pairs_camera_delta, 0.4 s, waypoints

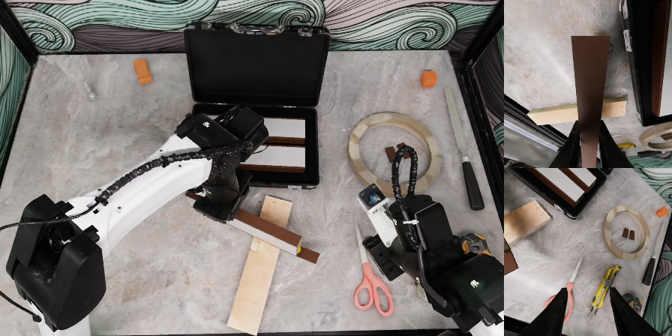R 235 114 726, -7 -14 99, 82 -57 -3, 55. L -43 81 780, 9 49 87, 46 -79 40, 22. Camera 840, 0 -45 -89

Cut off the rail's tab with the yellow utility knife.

R: position x=+37 y=+16 z=+22 rotation rx=-25.2 ry=+7.0 rz=+18.4 grip=+1 | L: position x=-2 y=+2 z=+9 rotation rx=+0.7 ry=-0.8 rz=-0.1 grip=-22
